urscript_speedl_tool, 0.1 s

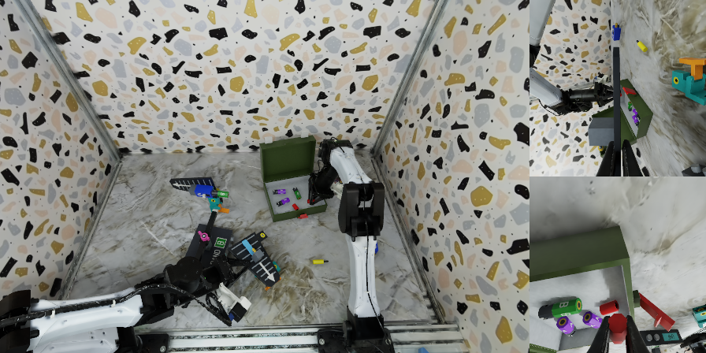R 174 812 566, -29 95 -13, 9 -11 -99, 14. L -51 712 284, 81 32 48, -34 94 -7, 5. Camera 884, 0 77 64, 100 0 0

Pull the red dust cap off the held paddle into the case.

speedl(in_tool([0.013, -0.014, 0.043, 0.00, 0.00, 0.00]), a=5) # right
rq_move(255) # right
speedl(in_tool([0.000, 0.000, 0.000, 0.00, 0.00, 0.00]), a=5) # left
rq_move(255) # left
